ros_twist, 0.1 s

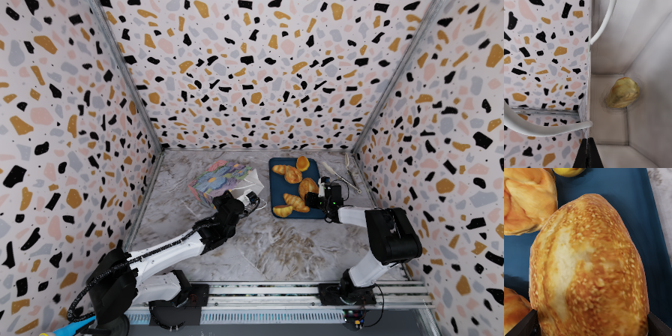R 397 -251 39, 71 15 -69, -4 -97 -25, 76. L 310 143 215, 96 7 -29, -24 -36 -90, 2. Camera -133 64 896, 64 -2 -77, -1 -100 2

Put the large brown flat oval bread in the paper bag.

right_twist: {linear: {x: -0.049, y: -0.028, z: 0.038}, angular: {x: -0.08, y: 0.24, z: 0.05}}
right_gripper: {position: 0.069}
left_twist: {linear: {x: 0.000, y: 0.000, z: 0.000}, angular: {x: 0.00, y: 0.00, z: 0.00}}
left_gripper: {position: 0.000}
